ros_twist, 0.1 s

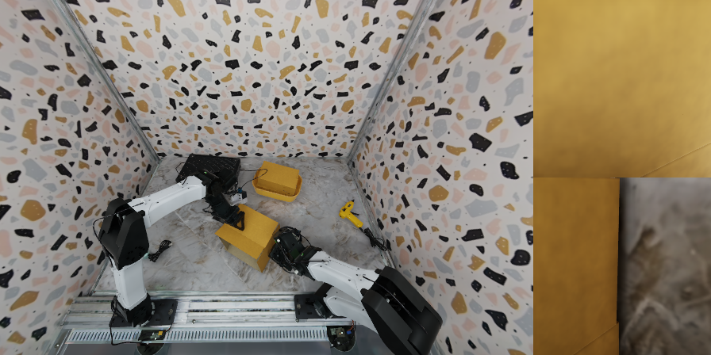R 178 -144 12, 33 37 -87, -45 -74 -49, 0. L 265 12 109, -25 -36 -90, -50 -75 44, 81. Camera -62 -91 791, 64 -3 -77, -3 -100 2

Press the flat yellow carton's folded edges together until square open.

right_twist: {linear: {x: 0.000, y: 0.000, z: 0.000}, angular: {x: 0.02, y: -0.06, z: 0.00}}
right_gripper: {position: 0.000}
left_twist: {linear: {x: -0.022, y: -0.020, z: -0.001}, angular: {x: 0.02, y: 0.02, z: -0.02}}
left_gripper: {position: 0.080}
